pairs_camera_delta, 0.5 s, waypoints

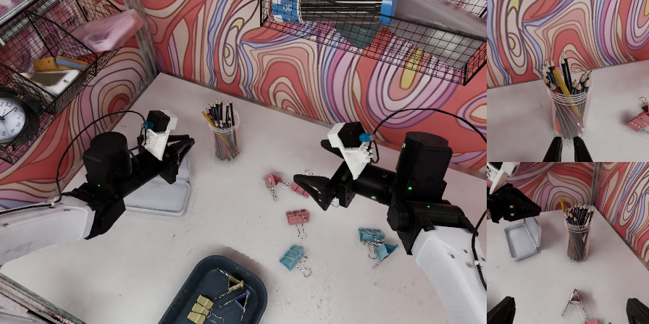R 136 0 594, -76 -32 57, 61 -66 43, 93. L -123 -44 678, 64 -49 60, 76 55 -35, 9. Camera 722, 0 -53 -85

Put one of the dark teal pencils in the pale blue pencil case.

R: position x=-1 y=+1 z=+2 rotation rx=-0.1 ry=+0.0 rz=-0.3 grip=+1 | L: position x=+10 y=-8 z=+7 rotation rx=+8.4 ry=+3.7 rz=+0.2 grip=-1
